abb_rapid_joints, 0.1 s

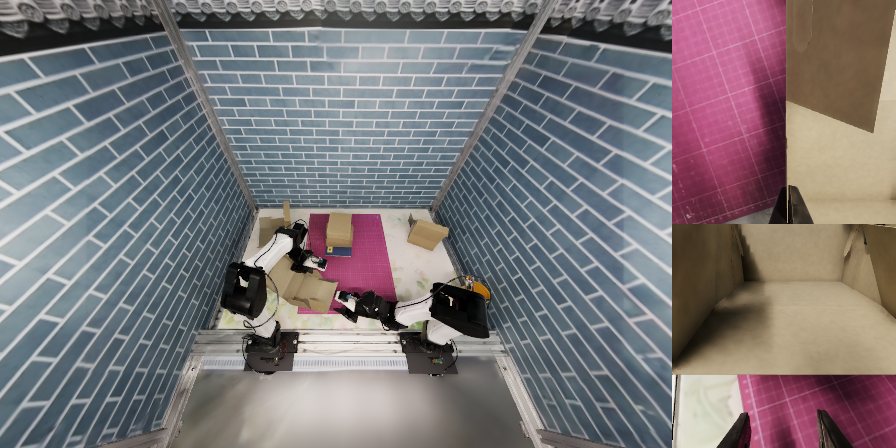R joints 69 91 19 45 -3 -3, 130 47 58, 28 85 -44, 95 -31 2, 41. L joints -16 95 71 -68 22 94, 258 169 105, -13 -36 -93, -95 32 0, 2. Camera -123 62 884, 64 -1 -76, 0 -100 1
T_ROB_R: MoveAbsJ [68.7,90.8,19.2,45.1,-2.8,-2.6], vmax, fine, tool0;
T_ROB_R: g_MoveTo 40.9;
T_ROB_L: MoveAbsJ [-16.1,94.8,71.3,-68.0,22.1,93.6], vmax, fine, tool0;
T_ROB_L: g_MoveTo 2.0;

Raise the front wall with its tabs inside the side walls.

T_ROB_R: MoveAbsJ [69.5,93.9,27.7,38.8,-1.5,-1.2], vmax, fine, tool0;
T_ROB_R: g_MoveTo 40.3;
T_ROB_L: g_MoveTo 1.0;
